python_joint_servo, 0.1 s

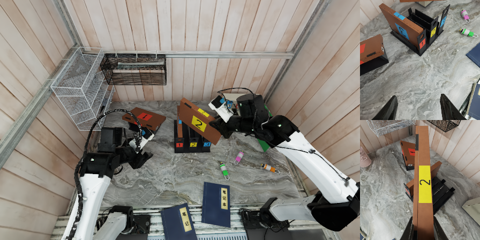R joints 35 78 88 -47 -8 -12, 305 -67 345, 56 57 -61, 75 -66 7, 23. L joints -5 53 61 -59 27 36, 229 209 259, 50 -50 -70, -75 -66 -6, 56. Camera -106 90 878, 62 -3 -78, -4 -100 1
right.servo_j([0.619, 1.365, 1.543, -0.827, -0.134, -0.213])
right.gripper.move(0.023)
left.servo_j([-0.080, 0.929, 1.064, -1.034, 0.472, 0.620])
left.gripper.move(0.056)

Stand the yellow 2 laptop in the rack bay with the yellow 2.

right.servo_j([0.657, 1.287, 1.439, -0.833, -0.317, -0.284])
right.gripper.move(0.000)
left.servo_j([-0.129, 1.003, 1.141, -1.096, 0.540, 0.729])
